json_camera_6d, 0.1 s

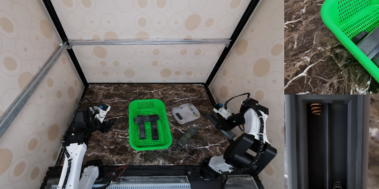R 474 186 780, -19 44 88, 87 -34 36, 47. L -190 139 743, 44 -15 88, 83 43 -35, 72. Camera 881, 1 -65 -76
{"right": {"position": [0.474, 0.186, 0.780], "rotation": [-0.458, -0.832, 0.312, 0.868, -0.343, 0.358], "gripper": 0.047}, "left": {"position": [-0.190, 0.139, 0.743], "rotation": [0.326, -0.891, -0.314, 0.834, 0.428, -0.347], "gripper": 0.072}}

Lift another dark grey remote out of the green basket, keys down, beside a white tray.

{"right": {"position": [0.481, 0.199, 0.811], "rotation": [-0.369, -0.882, 0.295, 0.919, -0.298, 0.258], "gripper": 0.002}, "left": {"position": [-0.190, 0.139, 0.743], "rotation": [0.328, -0.891, -0.315, 0.833, 0.429, -0.348], "gripper": 0.073}}
